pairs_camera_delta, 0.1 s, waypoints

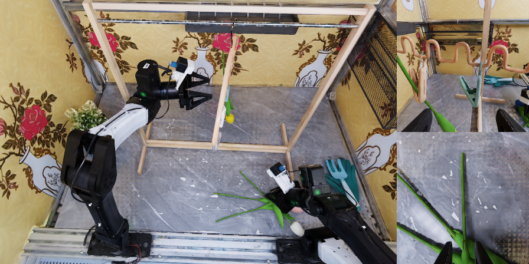R 256 217 799, -46 13 88, 80 -37 47, 24. L 26 -138 719, 100 -7 5, 9 83 -55, 67. Camera 836, -1 -57 -82

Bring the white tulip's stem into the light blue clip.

R: position x=+1 y=+7 z=-4 rotation rx=-0.9 ry=-0.6 rz=-0.8 grip=-1 | L: position x=+0 y=+0 z=+1 rotation rx=+0.2 ry=+0.1 rz=-0.3 grip=+1
